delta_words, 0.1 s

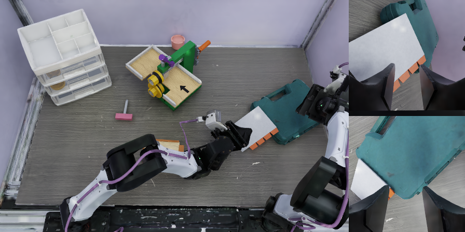R 436 817 477, 4 75 66, 92 23 -31, 47. L 242 891 442, 54 17 82, 55 -82 -19, 35. Camera 980, 0 87 49, 100 0 0

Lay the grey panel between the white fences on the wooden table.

R left 17 up 5 away 12 tipaway 3 ccw 16 tipleft 7 open 1 L left 9 down 17 near 3 tipaway 5 cw 8 tipleft 13 open 21
